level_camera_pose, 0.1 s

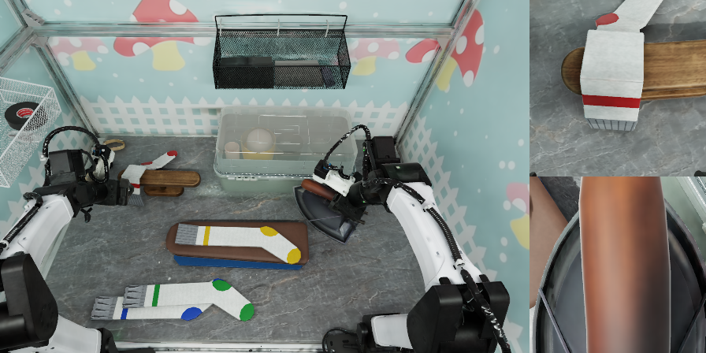R 191 669 431, -35 87 34, 55 -10 83, 27. L -398 716 502, 6 76 65, 100 0 -10, 83. Camera 871, 1 79 61, 100 -2 0
R548667358465587534555490583027 L401679375506576565600500490083

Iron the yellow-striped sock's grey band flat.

R534671351455588516537502593000 L401679375506576565600500490084
